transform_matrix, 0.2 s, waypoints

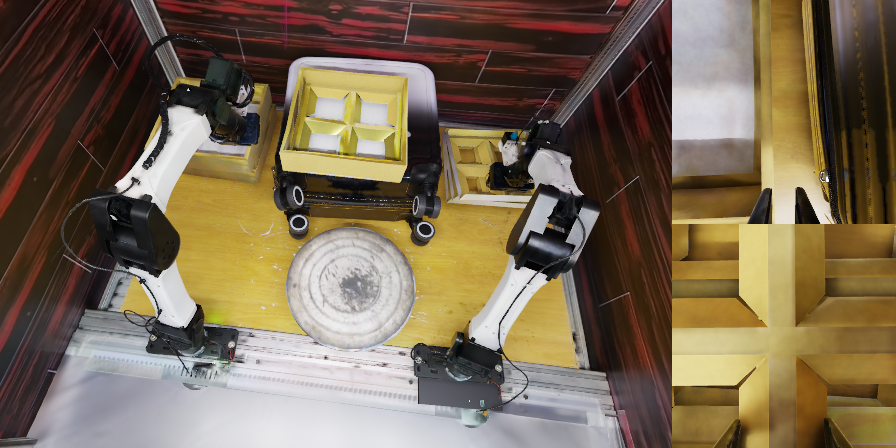R 466 -426 75, 35 5 -93, 5 -100 -3, 45. L 439 221 226, 47 -8 -88, -3 -100 7, 15. Camera -132 -25 914, 46 3 -89, 8 -100 1
right matrix: 0.934 0.053 0.354 0.466 0.039 -0.998 0.045 -0.426 0.355 -0.028 -0.934 0.075; gripper: 0.045
left matrix: 0.882 -0.032 0.471 0.439 0.006 -0.997 -0.078 0.221 0.472 0.072 -0.879 0.226; gripper: 0.015

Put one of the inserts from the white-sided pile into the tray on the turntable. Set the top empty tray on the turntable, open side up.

right matrix: 0.914 0.052 0.403 0.472 0.041 -0.999 0.034 -0.429 0.404 -0.015 -0.915 0.093; gripper: 0.034
left matrix: 0.763 -0.032 0.646 0.503 -0.009 -0.999 -0.039 0.231 0.646 0.024 -0.763 0.245; gripper: 0.052
